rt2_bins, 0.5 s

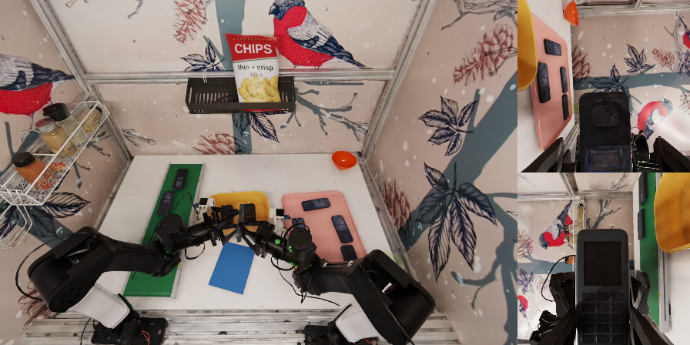R 241 -16 189, 43 90 0, 0 0 -100, 46. L 270 9 192, 41 -91 1, -1 1 100, 80. Camera -131 -86 847, 68 4 -74, 4 -100 -1

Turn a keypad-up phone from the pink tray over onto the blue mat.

0 128 128 128 128 128 128 154 128 128 127 128 128 128 25
